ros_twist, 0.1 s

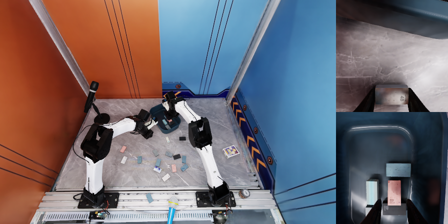R 516 -74 56, 30 19 -94, 52 -85 -1, 37. L 400 75 13, 25 -24 -94, -71 -70 -1, 46. Camera -126 -61 874, 64 0 -76, -1 -100 -1

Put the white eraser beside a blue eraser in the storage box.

right_twist: {linear: {x: -0.170, y: -0.008, z: 0.170}, angular: {x: -0.02, y: 0.00, z: -0.25}}
right_gripper: {position: 0.037}
left_twist: {linear: {x: -0.001, y: 0.005, z: 0.007}, angular: {x: -0.01, y: 0.00, z: 0.06}}
left_gripper: {position: 0.032}
